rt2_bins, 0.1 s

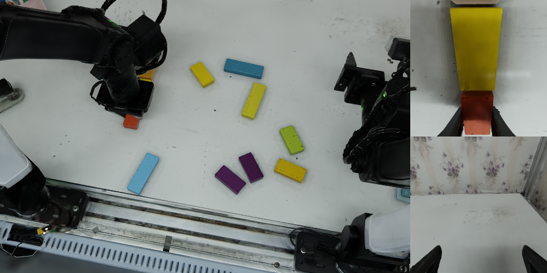R 363 -306 130, 98 -3 -18, -3 -100 0, 91. L 227 165 18, -1 1 -100, -1 -100 -1, 29. Camera -131 -61 720, 43 8 -90, 18 -98 0

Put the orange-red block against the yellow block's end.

0 128 128 128 128 128 128 0 128 129 127 129 128 128 196
